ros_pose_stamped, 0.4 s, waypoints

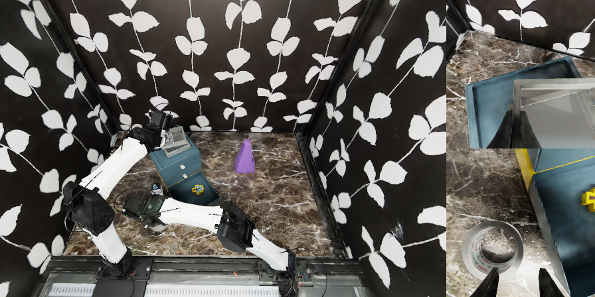R 192 176 106, 44 11 -89, 26 -96 1, 44. L 460 210 264, 69 23 -69, 32 -95 0, 8. Camera -124 -57 904, 64 -1 -77, 1 -100 2
right_pose: {position: {x: 0.1921, y: 0.1758, z: 0.1065}, orientation: {x: -0.963, y: -0.130, z: -0.234, w: 0.028}}
right_gripper: {position: 0.0439}
left_pose: {position: {x: 0.4596, y: 0.2097, z: 0.2643}, orientation: {x: -0.907, y: -0.149, z: -0.389, w: 0.064}}
left_gripper: {position: 0.0083}

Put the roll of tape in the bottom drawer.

right_pose: {position: {x: 0.1916, y: 0.1758, z: 0.1039}, orientation: {x: -0.964, y: -0.130, z: -0.232, w: 0.025}}
right_gripper: {position: 0.0438}
left_pose: {position: {x: 0.4506, y: 0.2158, z: 0.2605}, orientation: {x: -0.907, y: -0.143, z: -0.390, w: 0.066}}
left_gripper: {position: 0.0000}
